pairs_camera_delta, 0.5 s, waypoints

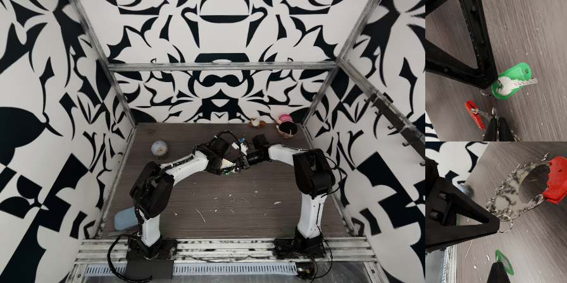R 95 122 904, -91 35 23, 24 -2 97, 1. L 36 120 905, 24 25 94, -27 94 -18, 1. Camera 885, 1 -62 -78

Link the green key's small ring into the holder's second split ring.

R: position x=-4 y=+4 z=+6 rotation rx=-0.2 ry=+0.9 rz=-0.6 grip=-1 | L: position x=+0 y=+0 z=+1 rotation rx=+0.3 ry=-0.1 rz=+0.0 grip=-1
